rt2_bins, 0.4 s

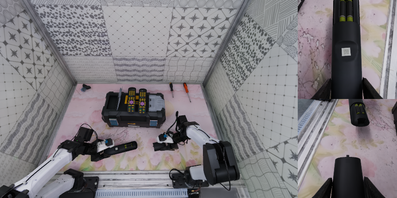R 179 -152 85, -12 76 -64, 99 17 1, 49. L 153 163 73, 10 -59 -80, -97 -23 4, 47. Camera -86 -51 896, 60 -4 -80, -3 -100 2

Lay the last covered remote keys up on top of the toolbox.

0 126 129 136 127 128 120 173 127 92 122 131 128 112 172
